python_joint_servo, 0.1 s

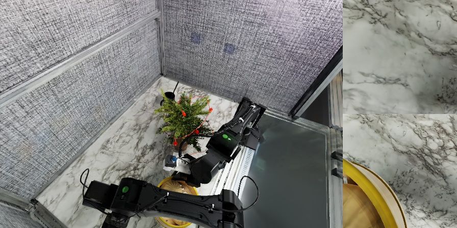R joints 79 131 137 -61 32 40, 190 223 235, 60 38 -70, 50 -87 -5, 8. L joints 20 85 81 -69 1 4, 300 406 204, 29 7 -95, 25 -97 0, 87. Camera 82 435 864, 33 -57 -75, -87 -50 0
right.servo_j([1.374, 2.283, 2.392, -1.067, 0.560, 0.703])
right.gripper.move(0.008)
left.servo_j([0.342, 1.491, 1.418, -1.204, 0.018, 0.076])
left.gripper.move(0.087)

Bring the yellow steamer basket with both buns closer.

right.servo_j([1.336, 2.340, 2.336, -1.021, 0.554, 0.731])
right.gripper.move(0.000)
left.gripper.move(0.086)
